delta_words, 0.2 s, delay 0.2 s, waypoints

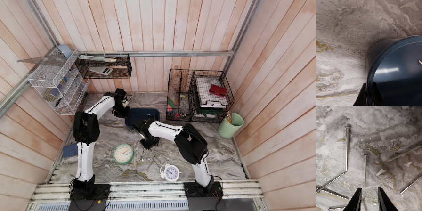R -55 844 361, -2 100 3, 77 0 63, 24. L -234 827 572, 19 98 11, 98 -19 -5, 5. Camera 882, 0 77 63, 100 1 0

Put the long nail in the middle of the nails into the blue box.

R left 8 up 4 away 1 tipaway 4 tipleft 3 open 1 L left 1 down 4 away 1 ccw 1 tipleft 1 close 5
